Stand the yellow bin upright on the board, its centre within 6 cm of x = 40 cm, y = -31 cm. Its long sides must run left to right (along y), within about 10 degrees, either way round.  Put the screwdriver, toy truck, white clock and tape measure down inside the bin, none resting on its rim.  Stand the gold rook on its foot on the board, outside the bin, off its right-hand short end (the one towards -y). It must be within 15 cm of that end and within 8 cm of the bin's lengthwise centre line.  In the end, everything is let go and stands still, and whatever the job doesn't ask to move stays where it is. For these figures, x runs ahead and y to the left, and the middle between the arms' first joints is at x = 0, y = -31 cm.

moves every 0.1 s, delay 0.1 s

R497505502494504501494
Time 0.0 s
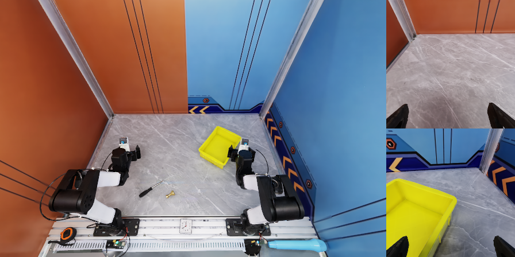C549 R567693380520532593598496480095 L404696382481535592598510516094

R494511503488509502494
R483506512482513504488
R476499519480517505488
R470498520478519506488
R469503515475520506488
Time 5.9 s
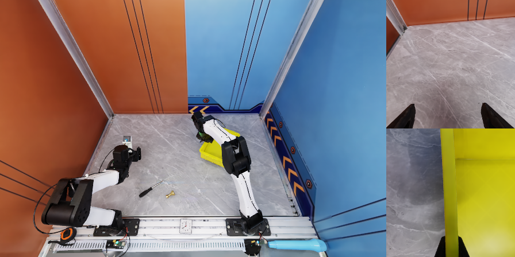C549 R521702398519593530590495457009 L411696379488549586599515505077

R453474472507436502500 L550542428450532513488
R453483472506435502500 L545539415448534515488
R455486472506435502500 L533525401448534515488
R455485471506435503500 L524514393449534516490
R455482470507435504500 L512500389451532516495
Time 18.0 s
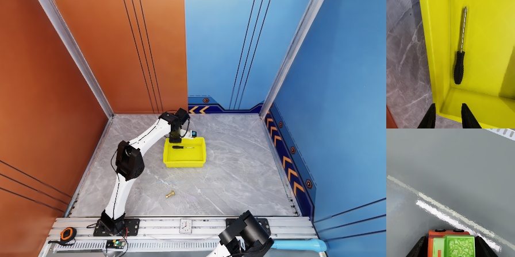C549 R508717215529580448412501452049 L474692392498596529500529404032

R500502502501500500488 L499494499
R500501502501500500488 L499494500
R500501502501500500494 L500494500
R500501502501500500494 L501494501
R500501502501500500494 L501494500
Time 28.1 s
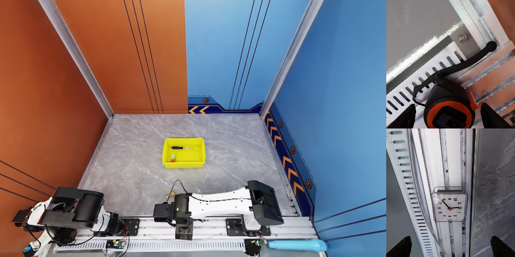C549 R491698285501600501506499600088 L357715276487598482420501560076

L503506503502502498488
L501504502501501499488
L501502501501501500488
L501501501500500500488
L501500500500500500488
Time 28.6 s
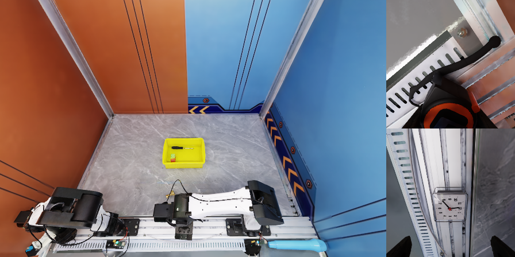C549 R490698285501600501506499600088 L357716276488598484421501561054

L501500500500500500488
L502500500500500500494
L502500500500500500494
L501500500500500500494
L501500500500500499504
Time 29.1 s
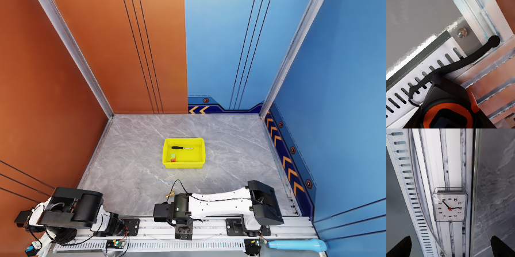C549 R490698285501600501506499600088 L357716276488598484421500561054

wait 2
L506487501500500497500
L511473502500501495500
L516460518500510496500
L516451534501520498500
L526458554501535500500
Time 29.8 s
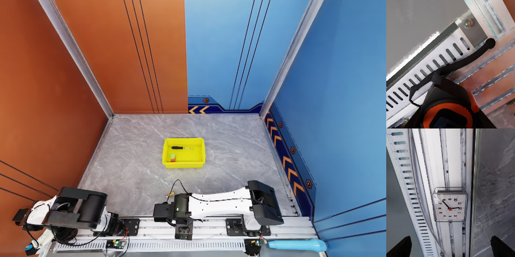C549 R490698285501600501506499600088 L361710279491598485424503565054

L537468563501543499500
L542477567500548499500
L539479566500549501500
L530479572501547502500
L521477580503546504500
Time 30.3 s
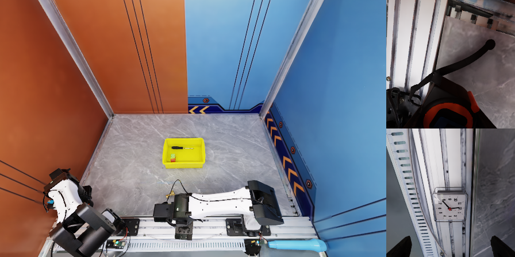C549 R490698285501600501506499600088 L375700305484598494482503598054

L518478587503541503500
L518480590504538503500
L526483589504535502500
L533481588506534502500
L545482582506532501500
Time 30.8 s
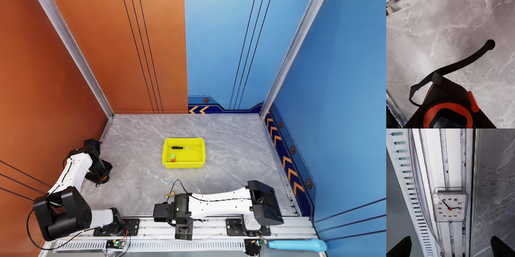C549 R490698285501600501506499600088 L386695337483599502538505592054

L553484577505531501500
L562485568504530500500
L568485562503529500500
L574485551502528500500
L578486543502527500500
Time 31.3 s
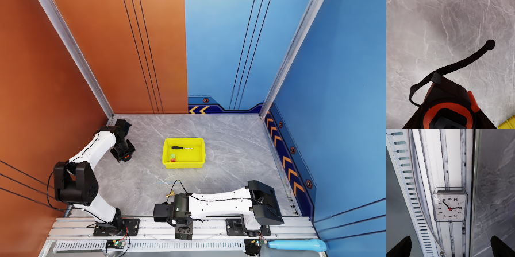C549 R490698285501600501506499600088 L409692365486598511574503568054

L582487533501526500500
L584488527501525500500
L586489519501524500500
L587489513501524500500
L588494506501523499500
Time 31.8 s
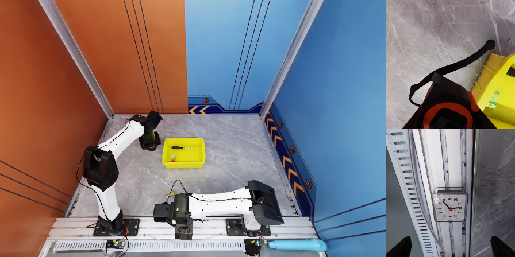C549 R490698285501600501506499600088 L444689378491598516593502537054

L590498502501523499500
L582510497501520499500
L576519495502518499500
L558533495502513498500
L547542500504510497500
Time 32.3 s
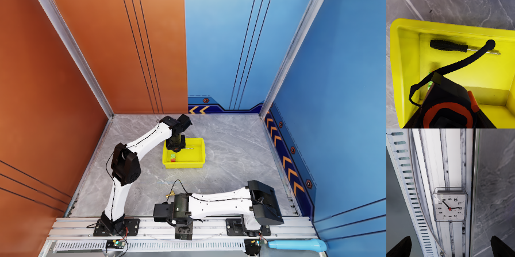C549 R490698285501600501506499600088 L477694376496598518600502508054

L529546505504505497500
L516549506504502498500
L510538506503501498500
L509526506503501498500
L511510508504501497500
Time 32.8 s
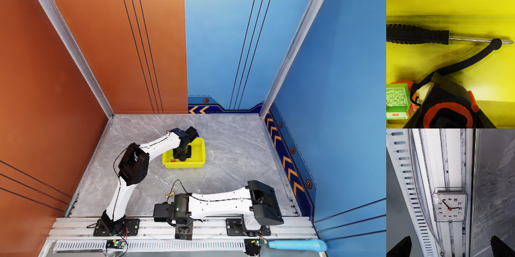C549 R490698285501600501506499600088 L483712373496599516600504502054

L511504507504501497500
L509502505503501498500
L507502504
L507502503
L507502503
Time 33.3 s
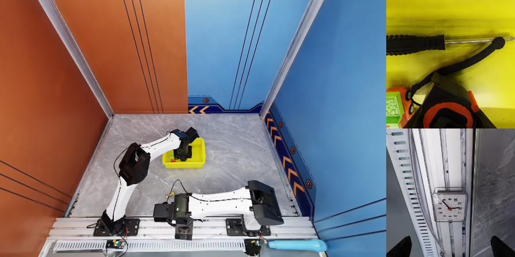C549 R490698285501600501506499600088 L484713374498598518600502502054

L506502503
L504502502
L502500502
L502499502
L502498501
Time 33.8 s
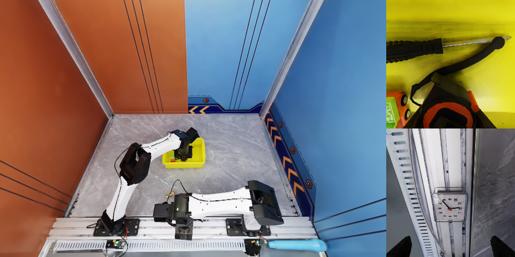C549 R490698285501600501506499600088 L484714375498598518600501502054

L501498501
L501498501
L501498501
L501498501
L501498502
L500498501
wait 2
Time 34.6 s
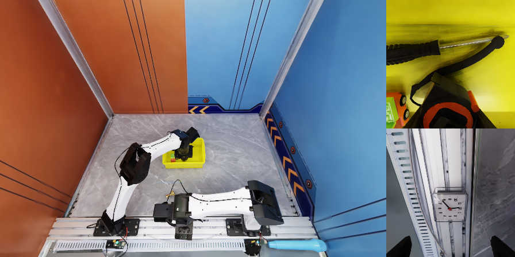C549 R490698285501600501506499600088 L485713375499598519600501502054

hold
R499514499500500502500 L499500500500500500515
R497528498500500504500 L499500500500500500515
R500544498 L496488497499500502510
R500551498500500502500 L494477493497500503500
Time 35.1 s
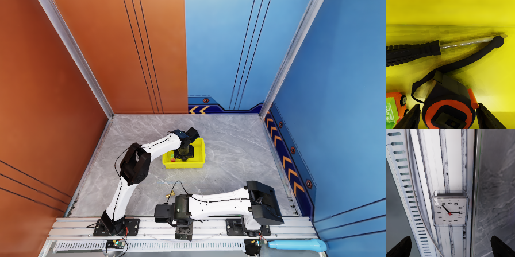C549 R491704285500600501506499600088 L485713375498598519600501502068

R500543498500500500500 L494456494497500503500
R499533498500500500500 L495441494497500502500
R498518498 L496443496499500501500
R500510498 L496455495499500500500
R501506497501500501494 L493479491497500502500
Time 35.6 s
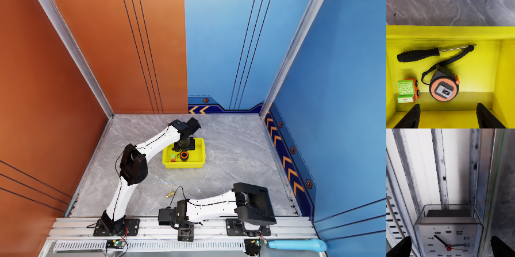C549 R491715285501600501506499600088 L487695378501597523600499502068

R504506497500500500494 L492493490496500503500
R505505498500500499488 L494499492496500503500
R506505499500501499488 L495500494497500502500
R504504499500501499488 L497500496
R503502499500501499488 L498502496
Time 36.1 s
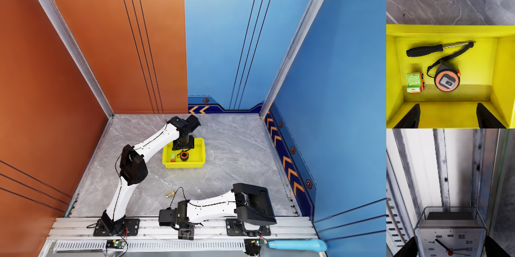C549 R492716284502600501506499600069 L486691376499598521600501502068

R501500499500500500488 L498502497
R500500499500500500488 L499501498
R500500500500500500488
R500500500501500500488
R500500500500500500494
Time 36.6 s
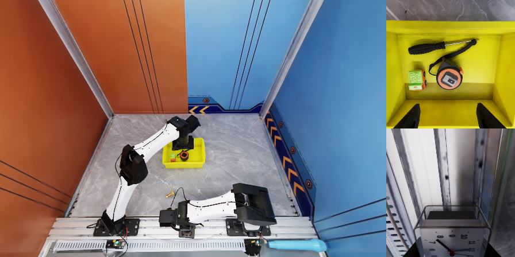C549 R492716284502600501506499600058 L485691375498598520600502502068

R500500500500500500494
R500500500500500500494
R500500500500500500504
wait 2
R504485502500500499500 L490490501501502500500
R507471504500499497500 L480480502502503500500
R507456527500496501500 L459476505507505499500
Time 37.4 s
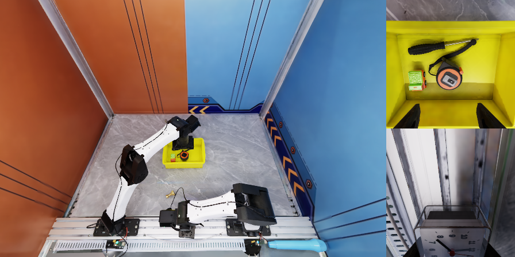C549 R493716284503600501506499600058 L485691376498598519600502500068

R503443549500493506500 L437472509512506497500
R504445574500493509500 L418473506517506496500
R507453584500491509500 L414475507521507494500
R510463585500489508500 L416485498522509495500
R510468584499488508500 L419493491521511496500
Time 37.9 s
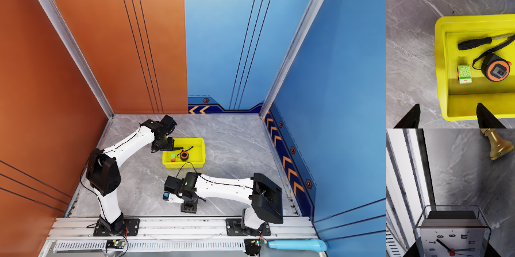C549 R495698312494600501508499600058 L451687371499596528600502496068

R508469582499487508500 L424497482520511497500
R507472582498487508500 L428497475520511497500
R508473581498488508500 L444496477518509497500
R508472581497489509500 L459496481515507497500
R508476583499490508500 L482495494511506498500
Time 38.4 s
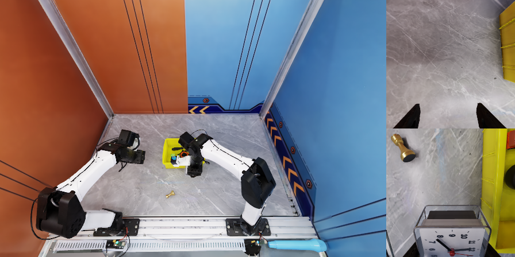C549 R498688345485599501505499600058 L422689358502591541600501492068

R507481585500491508500 L495496501508505498500
R508505569499492501500 L502496505506504498500
R509526552498494494500 L502497504505502498500
R508549526497495488500 L500498503505501499500
R506559514499496485500 L500498503505500499500
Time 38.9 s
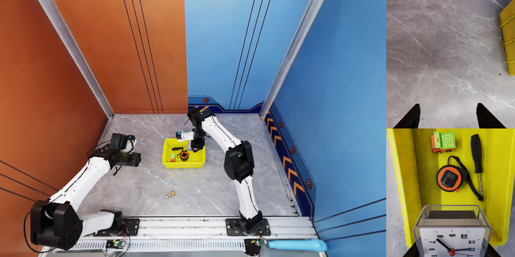C549 R500690378483598502502498600058 L419689357505589545599501487068

R504558506501497485500 L499497502504500499500
R500556504501497487500 L499495503503500499500
R499542503501498491500 L500497502
R502530504501499495500
R503515504
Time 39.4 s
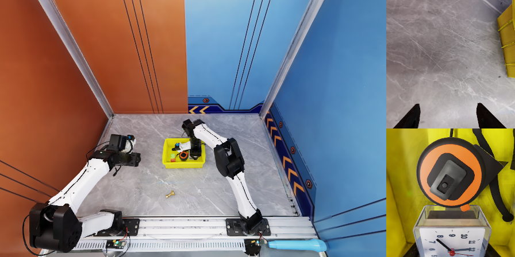C549 R501711377499600498498502600058 L419688358506588548599501487068

R503506505
R502502504501501500516
R502502503500501499516
R503502501500501499511
R503502501
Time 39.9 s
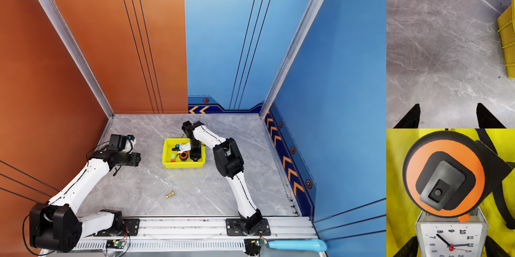C549 R501713378500600500498500600073 L419688358506587548599501487068

R503502501
R503502500
R503488497498500501500
R503475493496499503500
R499451489497498506500
R494429488498497509500
R481424472501493509500
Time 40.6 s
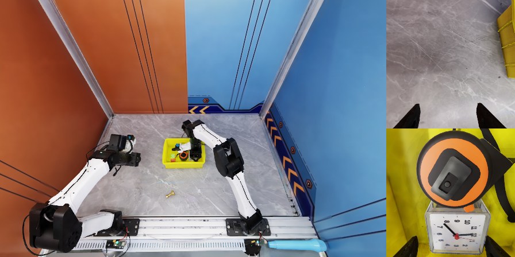C549 R501709377500600497498503600073 L419688358506587548599501487068

R469426456502490508500
R461448434502485503494
R452468422501483499494
R454487418500483496488
R459496423501485493488
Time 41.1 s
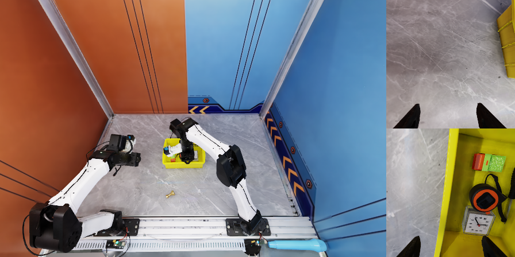C549 R487691358496600499481500598066 L419688358506588548599501487068

R463500428503486492488
R464499430505487492489
R467506434506487489492
R469515439507488486500
R476523459507492486500
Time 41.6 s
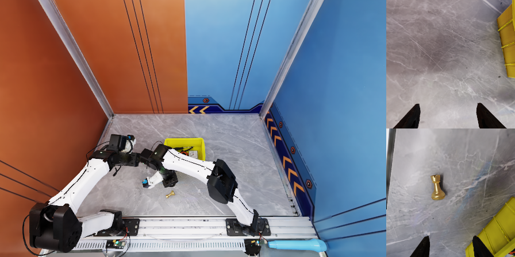C549 R469693326507600503457500590047 L419688358506588548599501487068

R486528475507495486500
R498516492505499490500
R503503503504501495500
R503493504503502499500
R502491503
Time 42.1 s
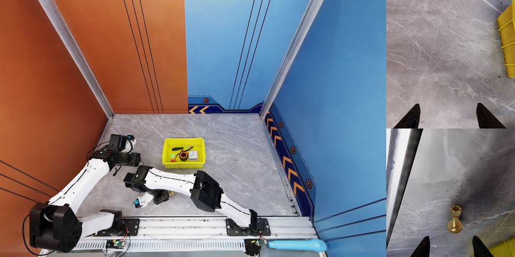C549 R463703316520597509450502587047 L419688358506588548599501487068

R502491502
R501491502
R501492501
R500493501
R501495501
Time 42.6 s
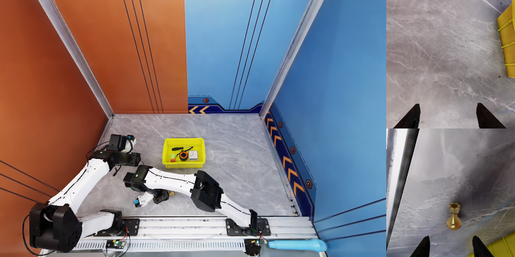C549 R463702316521597510451501587047 L419688358506588548599501487068

R500496501
R500496501
R499496501
R499497501
R499497500
R500497500
R500498500
hold
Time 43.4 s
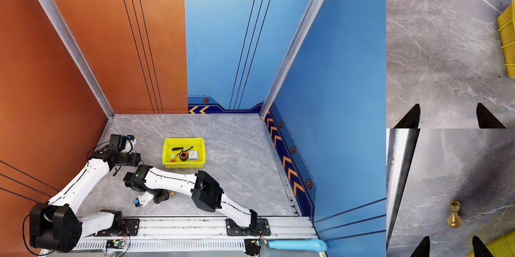C549 R463701316520597511451501587047 L419688358506588548599501487068

hold
R500503500
R500503500
R498516505500501501500
R497529510500502502500
R500542510
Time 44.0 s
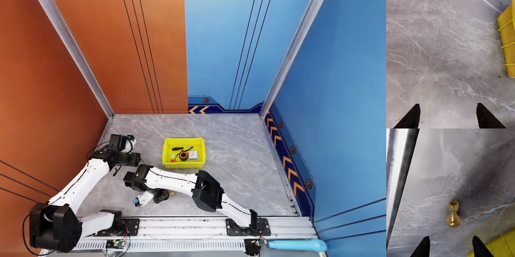C549 R463702317520597511451500587047 L419688358506588548599501487068

R500547508
R500539504500500501500
R499529501500499501500
R496517501
R499513500
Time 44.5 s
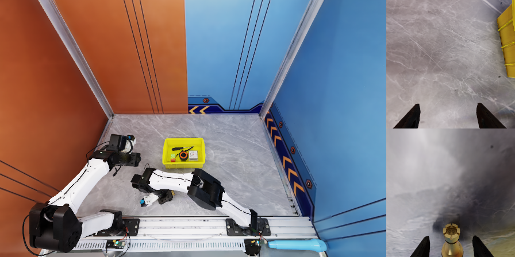C549 R466715319521597510454501589047 L419688358506588548599501487068

R499509500500499500494
R501508499500499499494
R501507499499499498488
R502507499499499498488
R502506499499499498488
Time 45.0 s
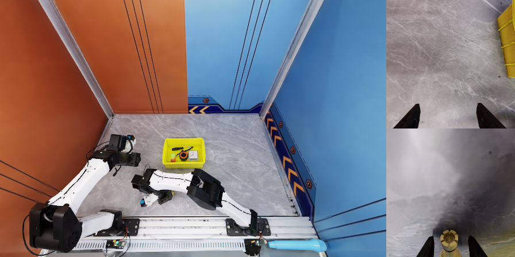C549 R465716319520598510454500589034 L419688358506588548599501487068

R501506499499499498488
R502506499499499498488
R502506499500499498488
R501506499500499499490
R501505499500500499492
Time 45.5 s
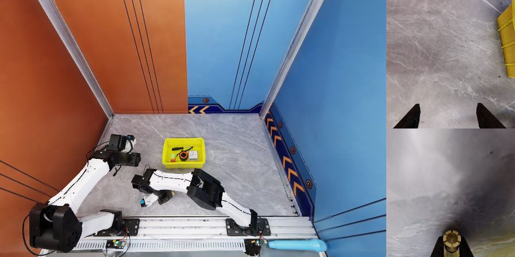C549 R465716319520597510453500588016 L419688358506588548599501487068

R501505499500500499495
R501505499500500499495
R501505499500500499504
R501505499
R501505500
R501505500
R502504500
R501504500
R502504500
R501504500
R501504500
R501504500
R502504500
R502504500
R501504500
R503490498497500501500
R504475496494499504500
R501448495491499511500
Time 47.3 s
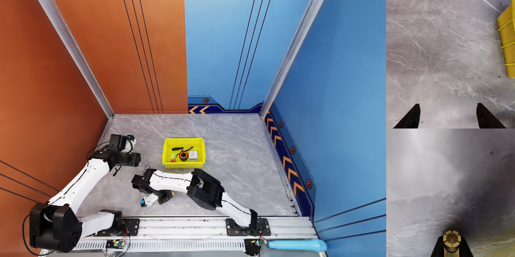C549 R465717319520597510453500588015 L419688358506588548599501487068

R499420495488500517500
R503399506486505529500
R507387516486509539500
R526403534487515547500
R540427546488520550500
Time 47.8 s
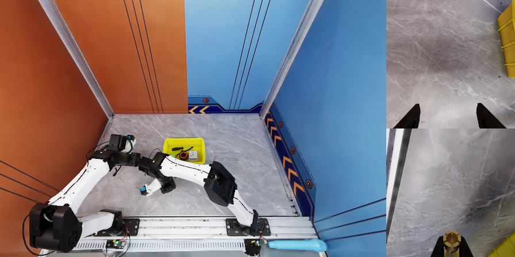C549 R469696324498600496460503591015 L419688358506588548599501487068

R548453552490522551500
R544462557495522552500
R540462559502521554500
R539457561508520555500
R542453564515521555500
